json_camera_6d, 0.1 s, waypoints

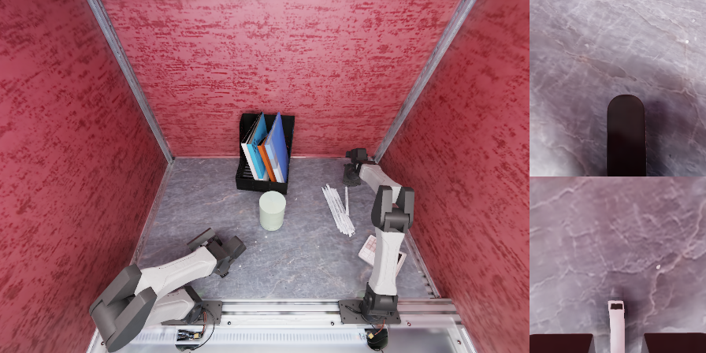R 410 47 1067, 12 16 98, 97 17 -15, 5. L -205 333 833, -49 10 87, 73 -49 47, 64. Camera 880, 1 -63 -77
{"right": {"position": [0.410, 0.047, 1.067], "rotation": [0.192, -0.973, 0.131, 0.974, 0.171, -0.151], "gripper": 0.005}, "left": {"position": [-0.205, 0.333, 0.833], "rotation": [-0.476, -0.864, -0.167, 0.733, -0.494, 0.467], "gripper": 0.064}}

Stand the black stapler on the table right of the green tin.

{"right": {"position": [0.424, 0.040, 1.061], "rotation": [0.027, -0.997, 0.069, 1.000, 0.026, -0.014], "gripper": 0.003}, "left": {"position": [-0.203, 0.332, 0.846], "rotation": [-0.478, -0.856, -0.197, 0.733, -0.513, 0.446], "gripper": 0.066}}
